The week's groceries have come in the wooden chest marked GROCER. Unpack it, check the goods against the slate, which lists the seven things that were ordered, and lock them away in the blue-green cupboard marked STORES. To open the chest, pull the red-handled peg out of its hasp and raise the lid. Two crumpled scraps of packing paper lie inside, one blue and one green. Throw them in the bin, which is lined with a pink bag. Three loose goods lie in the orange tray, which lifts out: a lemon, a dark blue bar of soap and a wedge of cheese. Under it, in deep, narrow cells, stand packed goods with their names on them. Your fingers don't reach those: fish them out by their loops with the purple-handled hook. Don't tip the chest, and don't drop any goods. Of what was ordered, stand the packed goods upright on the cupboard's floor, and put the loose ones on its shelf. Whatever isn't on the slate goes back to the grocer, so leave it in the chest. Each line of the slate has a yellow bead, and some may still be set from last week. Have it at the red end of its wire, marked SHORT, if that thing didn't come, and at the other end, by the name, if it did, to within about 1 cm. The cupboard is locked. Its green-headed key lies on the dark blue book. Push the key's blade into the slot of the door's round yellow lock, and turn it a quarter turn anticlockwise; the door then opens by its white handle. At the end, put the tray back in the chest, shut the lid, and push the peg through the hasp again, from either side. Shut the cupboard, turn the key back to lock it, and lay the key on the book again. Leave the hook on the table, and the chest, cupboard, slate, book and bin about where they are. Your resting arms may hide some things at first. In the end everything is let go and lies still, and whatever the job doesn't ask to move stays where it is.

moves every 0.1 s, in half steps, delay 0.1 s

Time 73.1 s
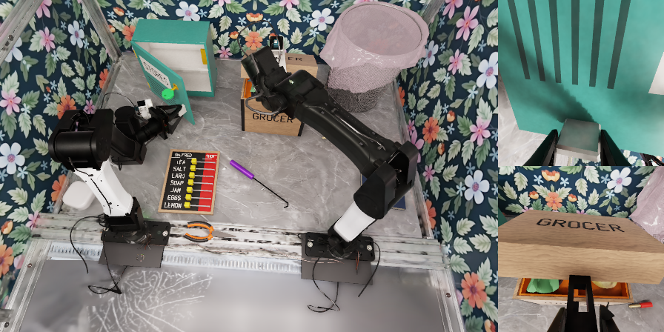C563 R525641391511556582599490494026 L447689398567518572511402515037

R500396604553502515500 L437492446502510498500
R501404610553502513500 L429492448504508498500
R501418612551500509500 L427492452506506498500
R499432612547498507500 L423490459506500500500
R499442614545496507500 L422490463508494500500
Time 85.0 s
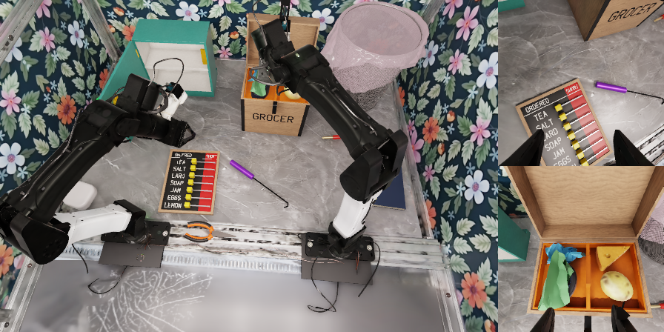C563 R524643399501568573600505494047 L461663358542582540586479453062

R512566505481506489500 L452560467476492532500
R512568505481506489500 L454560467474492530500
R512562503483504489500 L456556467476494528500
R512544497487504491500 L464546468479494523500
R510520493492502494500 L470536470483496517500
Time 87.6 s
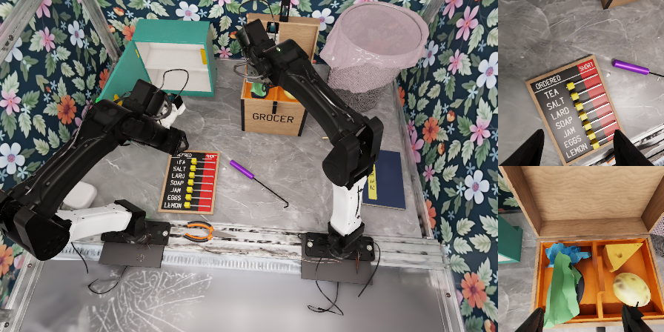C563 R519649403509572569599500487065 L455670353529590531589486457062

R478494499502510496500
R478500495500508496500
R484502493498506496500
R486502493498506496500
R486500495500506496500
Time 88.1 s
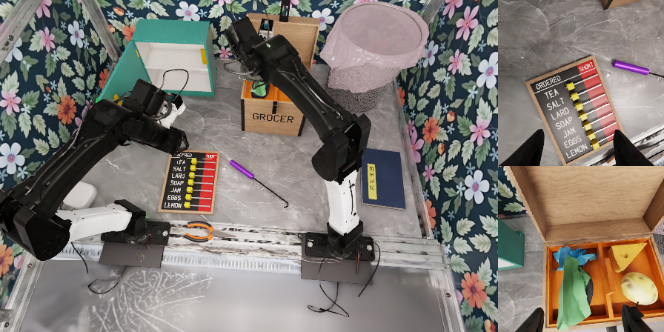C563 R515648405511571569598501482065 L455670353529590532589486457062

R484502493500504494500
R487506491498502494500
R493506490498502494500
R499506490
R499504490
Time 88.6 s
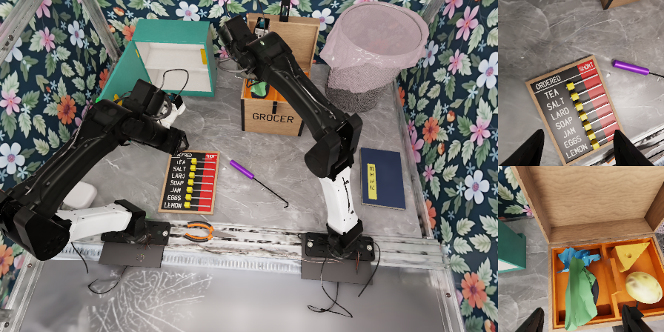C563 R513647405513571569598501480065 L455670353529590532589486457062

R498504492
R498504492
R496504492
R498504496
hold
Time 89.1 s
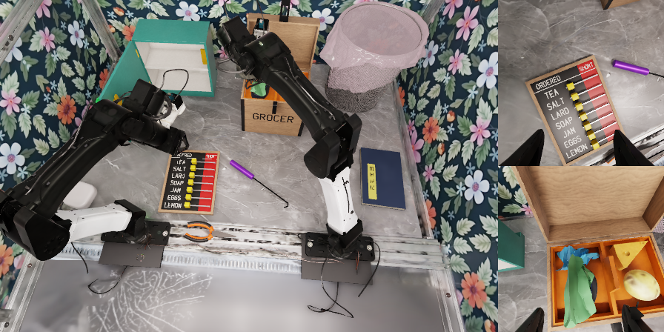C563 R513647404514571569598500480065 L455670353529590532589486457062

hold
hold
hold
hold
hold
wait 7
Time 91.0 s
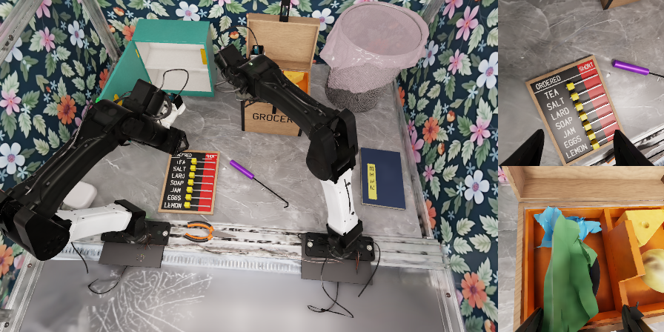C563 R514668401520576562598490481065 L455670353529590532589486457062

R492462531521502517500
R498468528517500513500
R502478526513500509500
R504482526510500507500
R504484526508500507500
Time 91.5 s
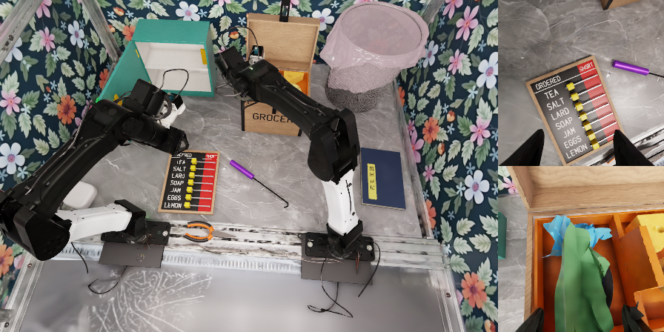C563 R512668405517573567598496479065 L455670353529590532589486457062

R503486520506498506500
R501492516504496504500
R499498516504496504500
R499502518504496504500
R497502520502496504500
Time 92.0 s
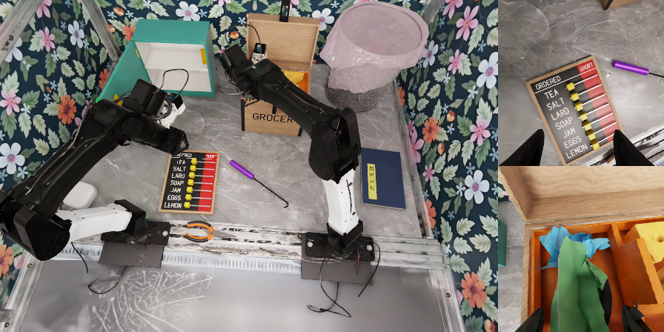C563 R513668407517572568598497479065 L455670353529590532589486457062

R497500518502496504500
R495498514502496504500
R493496512502496504500
R493494510502496504500
R493494508502496504500
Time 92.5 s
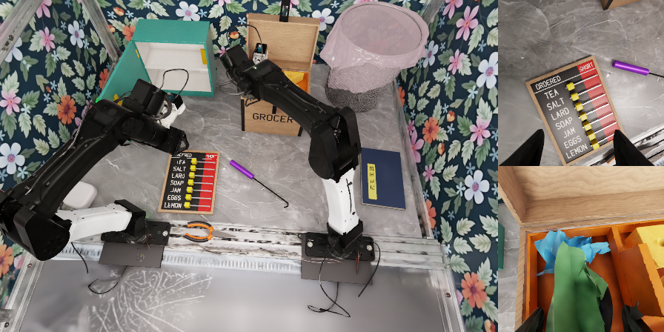C563 R514669408517571568598497478065 L455670353529590532589486457062

R493494508502496504500
R493494508502496504500
R494494506
R496496504
R496496502
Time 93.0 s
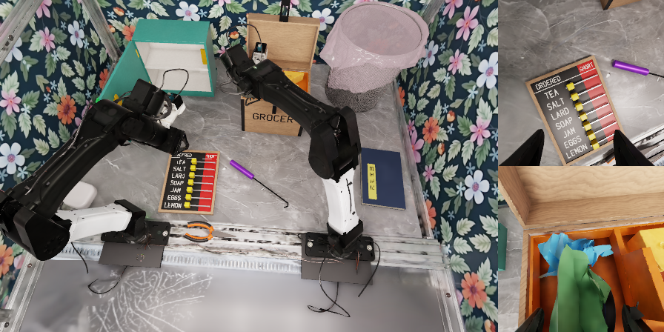C563 R513669409516571569598498479065 L455670353529590532589486457062

R496498500
hold
hold
hold
R500498500500500500460
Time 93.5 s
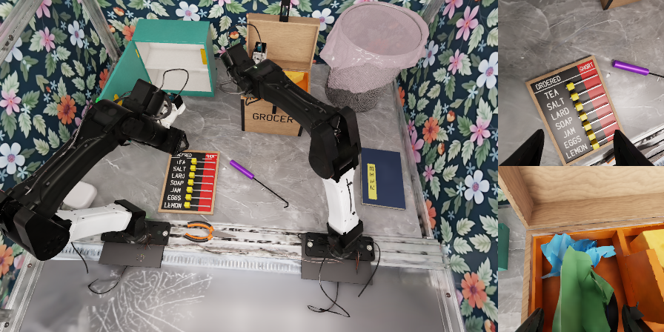C563 R513669409515571569598499480065 L455670353529590532589486457062

R500498500500500500460
R500498498498500500460
R504502494496500500468
R504502492496500500468
R504502494496500498468
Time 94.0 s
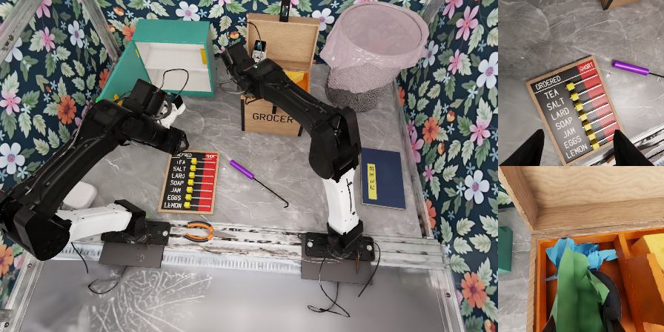C563 R512668410514570570598500480033 L455670353529590532589486457062

R506500494
R506500494
R506500494
R504500496
R504498496
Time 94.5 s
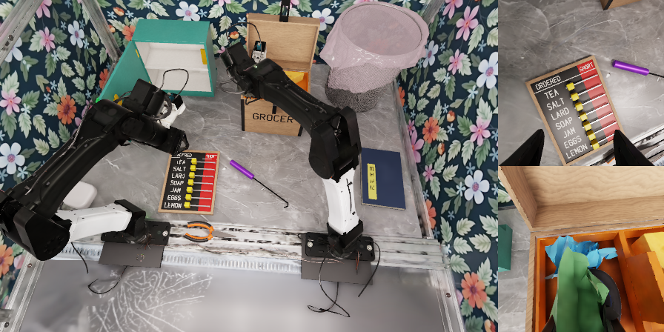C563 R512668410514571569598499481033 L455670353529590532589486457062

R504498498
hold
hold
hold
hold
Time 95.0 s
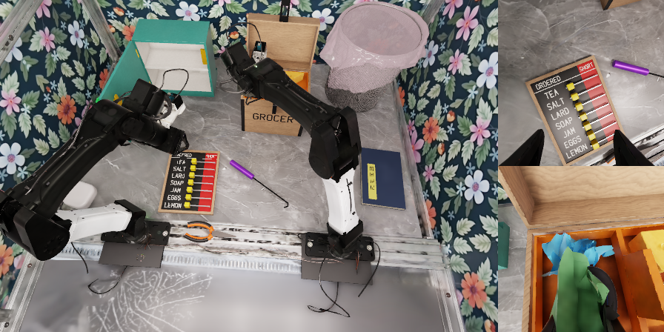C563 R513668409515572568598498481033 L455670353529590532589486457062

R498476502
R498452502
R498434500
R500434496
R513428477498500496490
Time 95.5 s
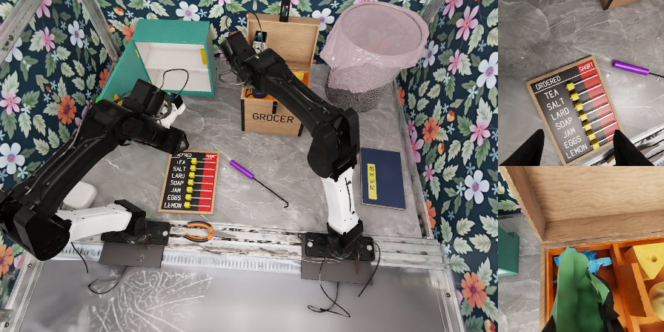C563 R512656410513569571598502480033 L455670353529590532589486457062

R524420462496500494490
R550434471498500492490
R571446486502500492490
R584462497503500490490
R570462500506500494490
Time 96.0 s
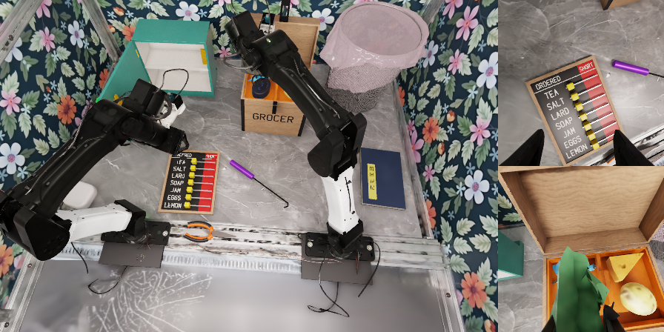C563 R521646408516570570598499479033 L455670353529590532589486457062

R562446504514496497490
R559440508516494501490
R565438510518494501490
R549442511518494503490
R553444515518494501490
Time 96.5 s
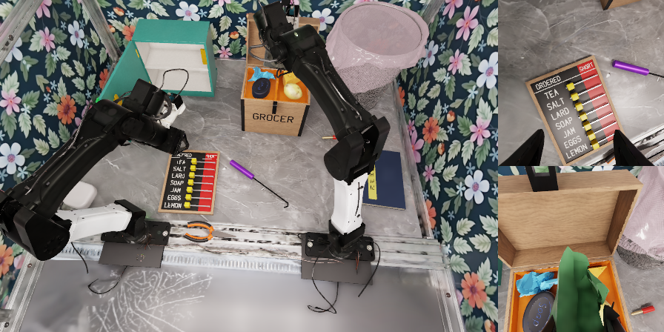C563 R536639410519566573597497477033 L455670353529590532589486457062

R555446517518492501490
R563446520518492501490
R549450515516494501490
R551448519520494501490
R551450521520492501490
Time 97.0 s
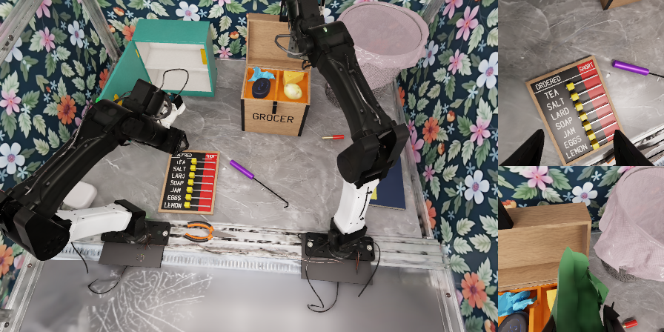C563 R549634414520563575597497477033 L455670353529590532589486457062

R562450526520492501490
R551450521520492501490
R552452525522492501490
R550454525522490501490
R558452533522490501490
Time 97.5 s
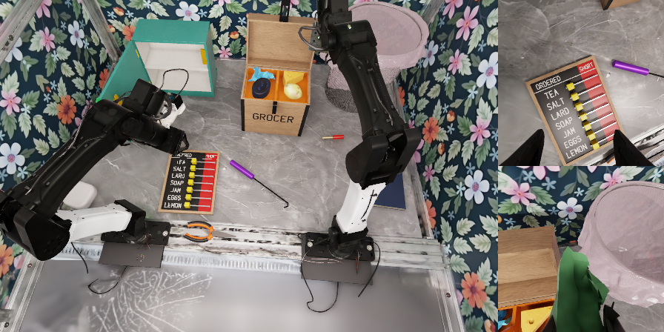C563 R562631418520559578597497478033 L455670353529590532589486457062

R548454525522492501490
R548454529522492501490
R548456533522490499490
R558456539524490499490
R546462533522492499490
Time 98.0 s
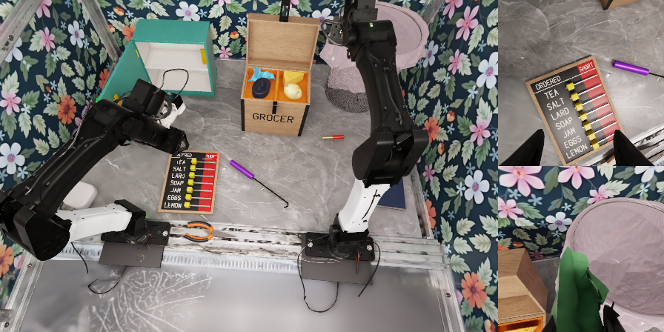C563 R576628423519555582598498478033 L455670353529590532589486457062

R547466541522492499490
R547472547520490499490
R553476555520490497490
R545476549520492497490
R539472544520492497490
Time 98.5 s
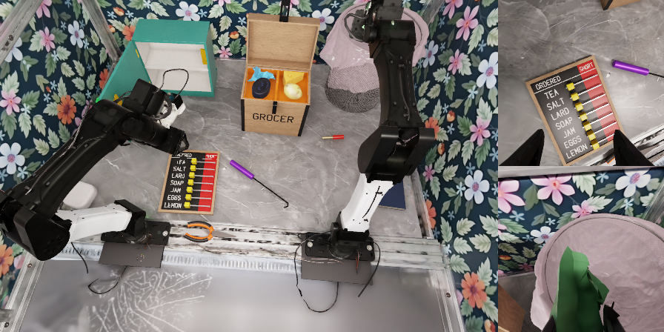C563 R591628429521551584597499477033 L455670353529590532589486457062

R526466538520490497490
R522462539522490497490
R518466535520492497490
R520470531518494497490
R516470529518494497490
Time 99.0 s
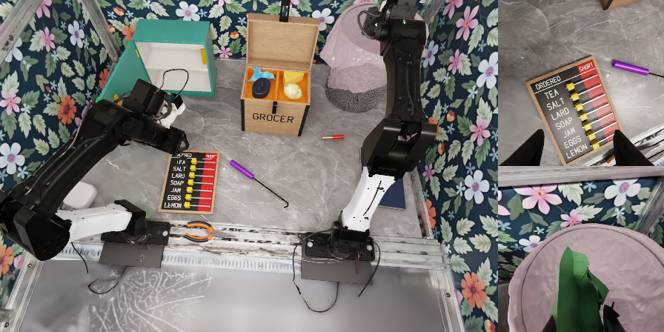C563 R597628433519548586598499478033 L455670353529590532589486457062

R512470525518494497490
R509470523516494497490
R509470523516494497490
R510470525516494497490
R505472522514494497490
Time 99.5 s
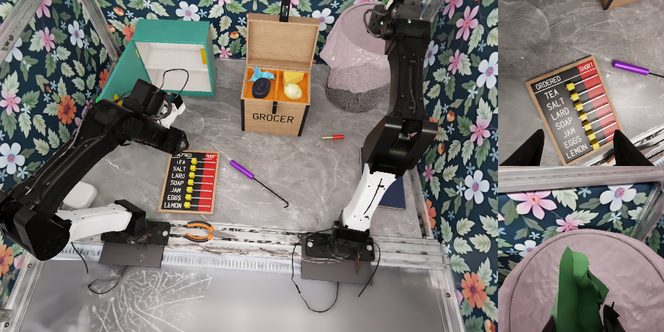C563 R600627435519546587598500479033 L455670353529590532589486457062

R501472520514496497490
R497472516514496497490
R495474514514496497490
R495474514514496497490
R495474514514496497490
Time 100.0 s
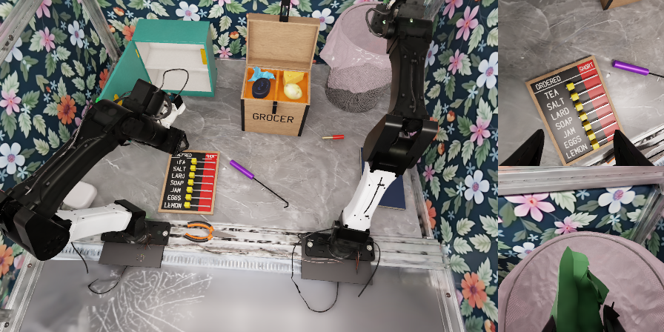C563 R601626436519545588598500479033 L455670353529590532589486457062

R497480512512496497490
R496486508508496500490
R496494504
hold
R500506498
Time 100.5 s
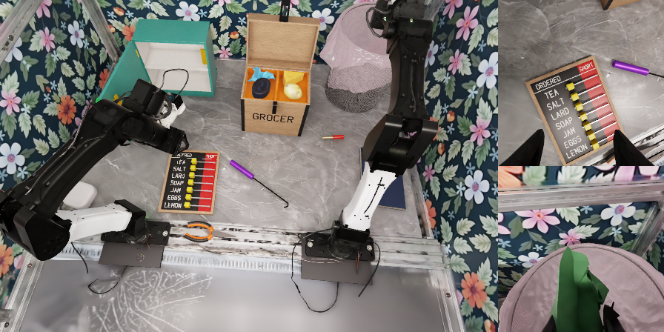C563 R601623437517539590598500481033 L455670353529590532589486457062

R502508498
R502506498
hold
hold
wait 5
R498498498498502500540
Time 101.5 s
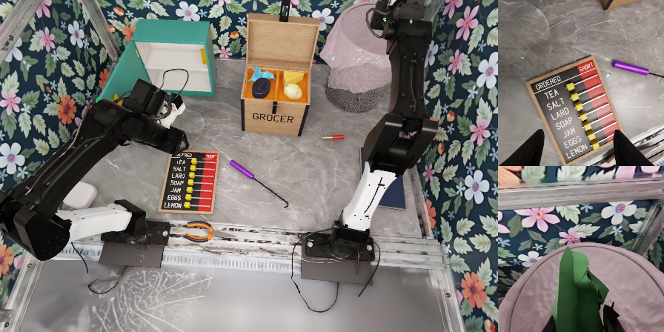C563 R601624437517540590598500481033 L455670353529590532589486457062

R498500498498500500540
R500498498498500500540
R500496498500502500524
R500496500500500498519
R500500500500500498508
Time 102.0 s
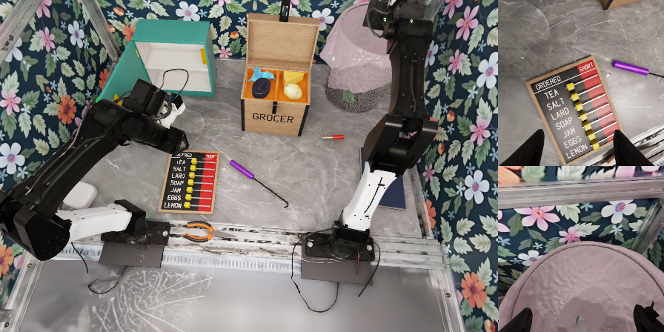C563 R601624437517541590598500481093 L455670353529590532589486457062

hold
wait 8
R473508488496500502500
R448516475492500502500
R429522460488500503500
R415512451490498503500
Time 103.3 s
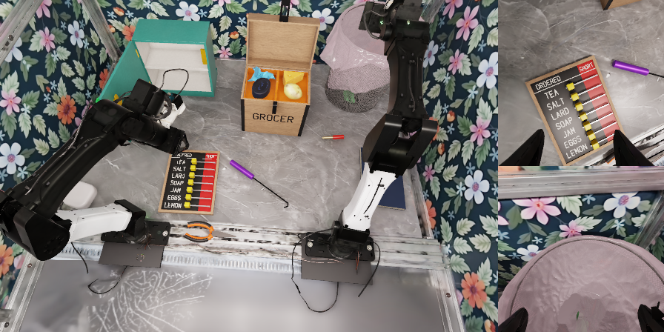C563 R596629436516545588598498483093 L455670353529590532589486457062

R416498443492500502500
R426498442492502504500
R428508442490504505500
R428520444488504505500
R428526444486506505500
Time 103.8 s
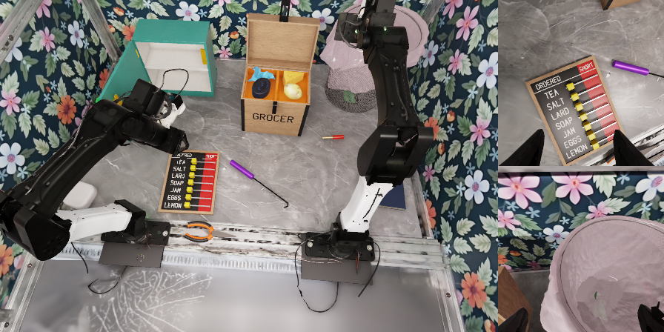C563 R578631427512550586599498487093 L455670353529590532589486457062

R428524444486506505500
R430522442486506505500
R434522440486506505500
R436524440484506503500
R436524440484508503500
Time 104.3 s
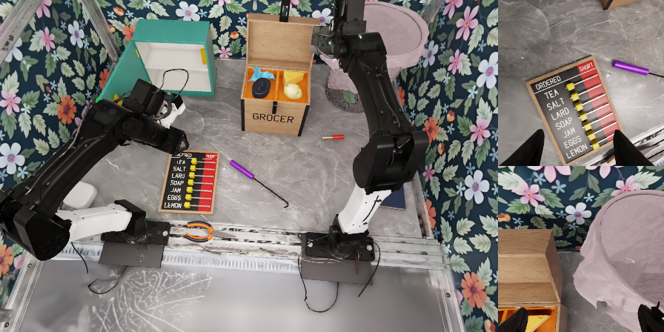C563 R562636420509557581600498490093 L455670353529590532589486457062

R436528440484508503500
R438530438484508503500
R440530438484508503500
R442528437484508503500
R442528437484508503500
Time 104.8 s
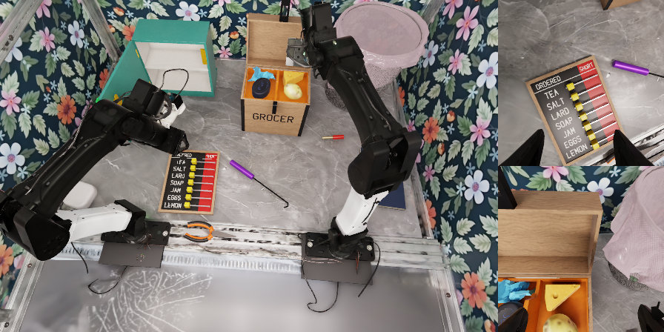C563 R545641411507564576600498493093 L455670353529590532589486457062

R442530439484508503500
R444532441484508501500
R449536447484510501500
R455536457486510501500
R464538468486510499500
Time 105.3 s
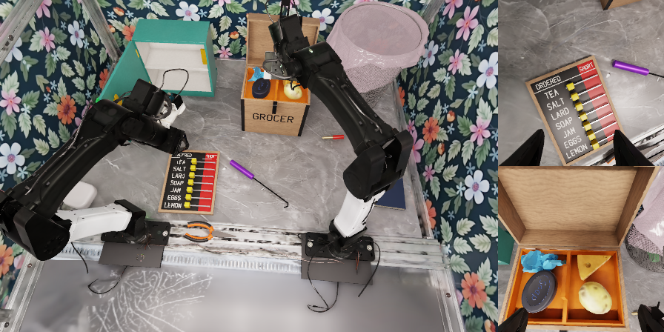C563 R531645401504570572600501494093 L455670353529590532589486457062

R472536476488510499500
R481530483490510497500
R494526492494508496500
R502524502496508496500
R506524506496508496500
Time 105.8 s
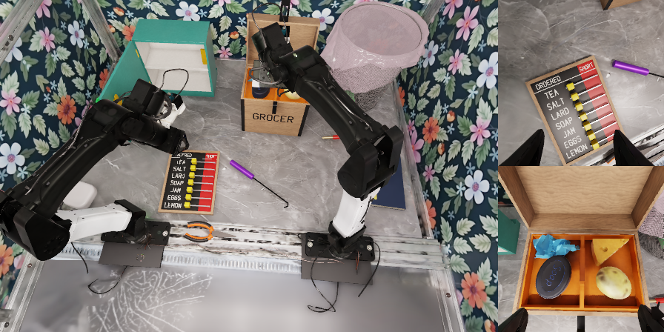C563 R526649399504573569600501494093 L455670353529590532589486457062

R507528510496508496500
R507530514498506496500
R509530515498506496500
R507528514498506498500
R507528510496506496500
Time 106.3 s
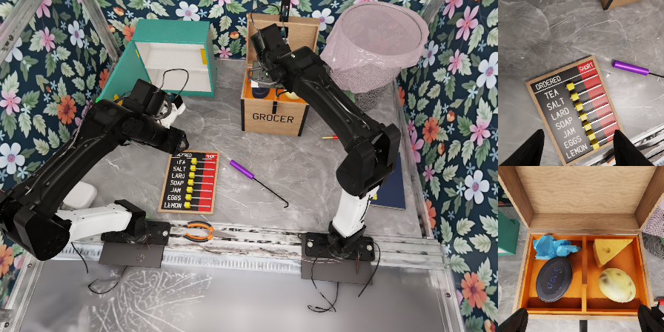C563 R525650401504573569600501493093 L455670353529590532589486457062

R508528506496506496500
R510526503496504496500
R510522501496504496500
R510520501496504496500
R508518500496504496500
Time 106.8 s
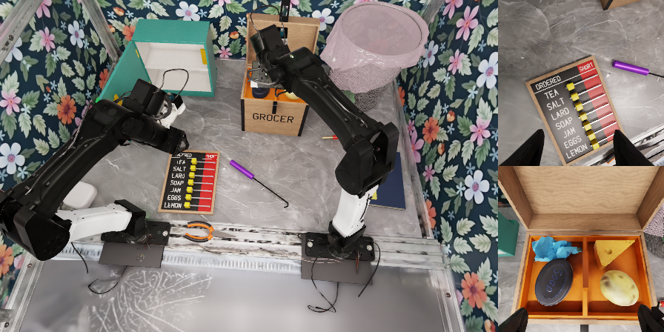C563 R525652401504573569600501493093 L455670353529590532589486457062

R508518500496504496500
R506516500496504496500
R506512500
R506506500
R506502498
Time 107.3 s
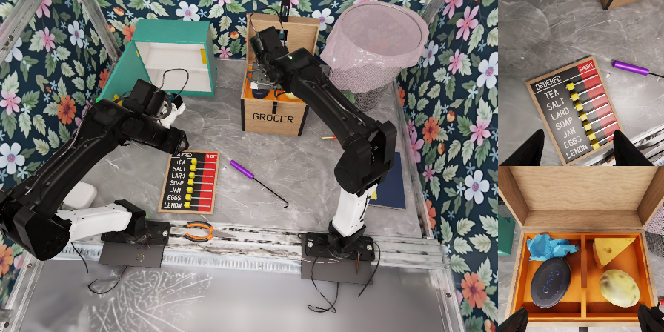C563 R525654402506574567600500492093 L455670353529590532589486457062

R504500498
R502500498
hold
hold
hold
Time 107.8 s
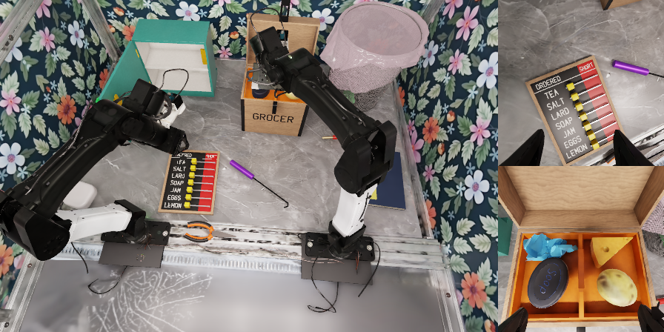C563 R526654401507574567600499491093 L455670353529590532589486457062

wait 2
R498496500
R498496500
R498496500
R498504506502500500460
R499510514502500502460
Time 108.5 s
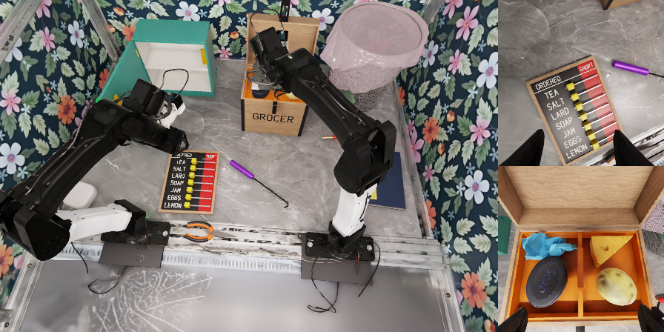C563 R526654401507574567600499491075 L455670353529590532589486457062

R499518522502500500460
R500526528502500502480
R498532530502500500489
R498534530
R496534532
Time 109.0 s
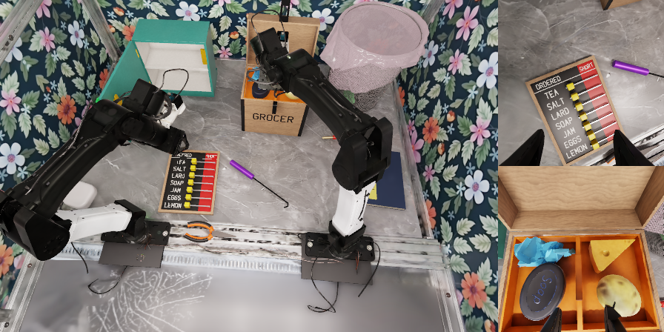C563 R527658405508574567599499489035 L455670353529590532589486457062

R498532532
R498530530
R495522520502494502500
R493518516502494502500
R493518514500492502500
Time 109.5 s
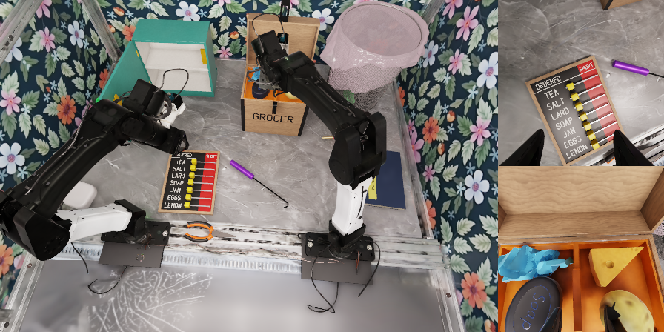C563 R528663409509574567599499487035 L455670353529590532589486457062

R493518516500492502500
R493524516500494502500
R493526516498494502500
R491524515498492502500
R491518511498492502500
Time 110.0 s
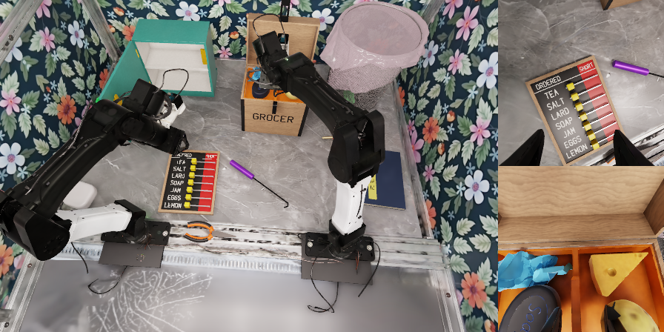C563 R528665412510574567599499487035 L455670353529590532589486457062

R490510507500492502500
R488506505500492502500
R488506503500494502500
R490508503500494502500
R492508500500494502500
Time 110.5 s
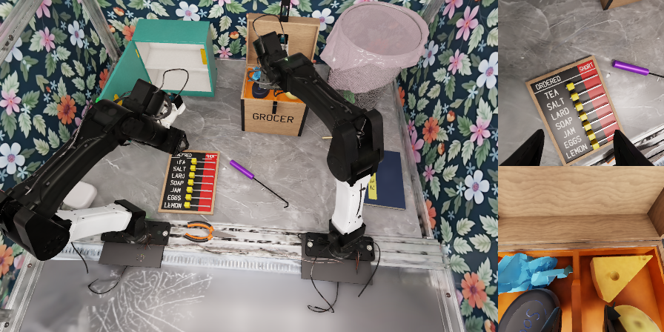C563 R528665413509573567599499488035 L455670353529590532589486457062

R494506500
R496502500
R498494502
R500496500
hold
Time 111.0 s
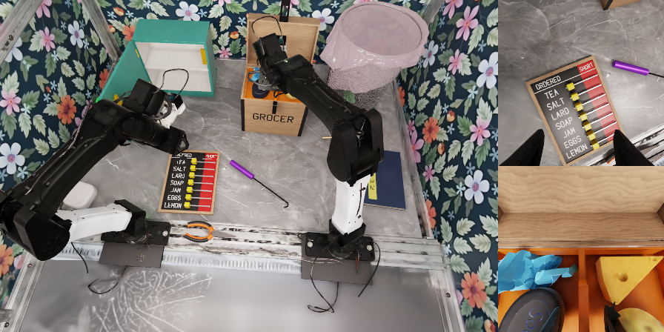C563 R527667413507574567600499491035 L455670353529590532589486457062

hold
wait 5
R502496500500502500466
R502496500500502500466
R502496500500502500487
R502496500500500498494
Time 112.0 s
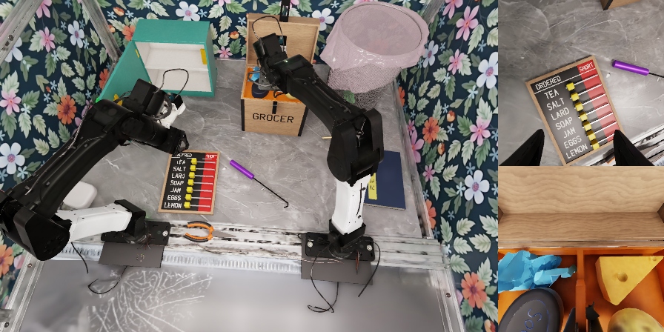C563 R527667413506574567600500491007 L455670353529590532589486457062

R502496500500500498494
R500496498500500498494
hold
R502496500
R504496500
R504496500
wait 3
